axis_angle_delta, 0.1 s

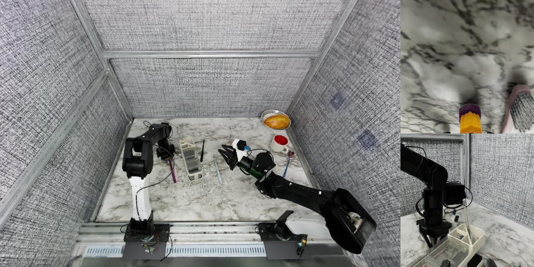R 289 -41 249, 61 79 5, 79 -61 0, 25. L 374 249 18, -13 -8 -99, 30 -95 4, 26. Camera -127 57 853, 65 0 -76, -1 -100 -1

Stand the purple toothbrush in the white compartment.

right rotation: 0.55 -0.83 0.04 0.2; gripper: 2.6
left position: -1.3 0.2 -0.7; rotation: 0.49 0.87 0.08 3.3; gripper: 2.6
